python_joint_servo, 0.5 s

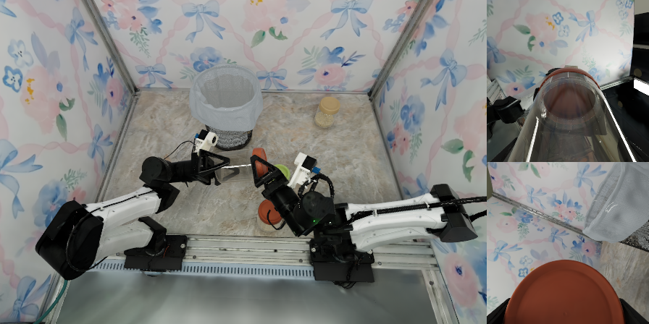R joints 91 53 32 29 58 61, 141 -27 325, 84 54 6, 26 -30 -92, 86. L joints -31 59 16 70 56 -99, 146 53 305, -1 -97 26, -21 25 94, 82. Camera -190 1 884, 52 2 -85, 3 -100 -1
right.servo_j([1.587, 0.933, 0.555, 0.508, 1.009, 1.056])
right.gripper.move(0.086)
left.servo_j([-0.546, 1.034, 0.278, 1.220, 0.976, -1.732])
left.gripper.move(0.082)

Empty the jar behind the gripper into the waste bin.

right.servo_j([1.583, 0.992, 0.587, 0.519, 0.969, 1.096])
right.gripper.move(0.046)
left.servo_j([-0.552, 1.025, 0.280, 1.221, 0.966, -1.432])
left.gripper.move(0.042)
